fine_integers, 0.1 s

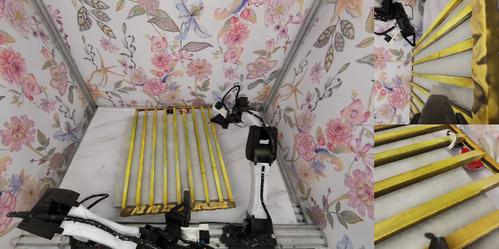R 557 -200 98, 31 81 -49, 93 -36 0, 0. L 68 -47 158, 84 -44 -33, -39 -5 -92, 33. Camera -126 -41 842, 66 -1 -75, 0 -100 1
55748,-19950,9800,-19035,-13120,-11086,0,6809,-4705,15845,-13650,17645,-14351,3297

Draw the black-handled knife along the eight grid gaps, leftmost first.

55478,-20116,8057,-19627,-13088,-10510,0,4294,-3659,15765,-13290,17967,-14042,0
